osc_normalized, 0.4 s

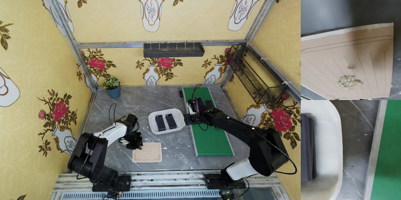R 337 -165 119, 47 10 -88, 16 -99 -2, 61. L 192 154 48, -12 -40 -91, 96 -28 -1, 19. Camera -119 85 871, 64 0 -77, -2 -100 -2

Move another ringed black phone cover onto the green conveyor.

[-0.038, 0.284, 0.019, -0.002, -0.003, 0.044, -0.32, 0.000, 0.000, 0.000, 0.000, 0.000, 0.000, 0.57]
